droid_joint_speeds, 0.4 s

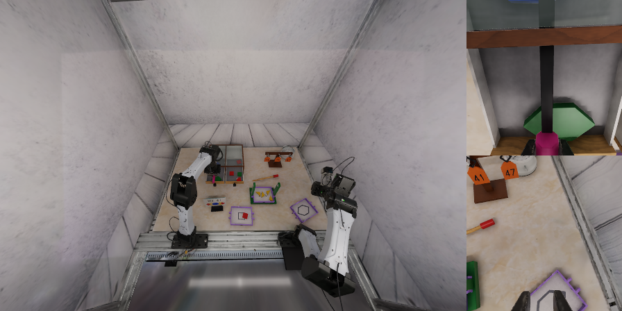R joints -30 47 58 -57 -10 -11, 217 -397 253, 68 -20 -70, -27 -96 1, 21. L joints -18 114 100 -74 0 -16, 370 187 129, 5 -1 -100, -4 -100 1, 16. Camera -117 59 902, 65 -1 -76, -1 -100 0

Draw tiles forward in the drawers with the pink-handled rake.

[0.00, 0.00, 0.00, 0.00, 0.00, 0.00, 0.77, 0.00, 0.01, 0.02, -0.02, 0.00, 0.00, 1.00]
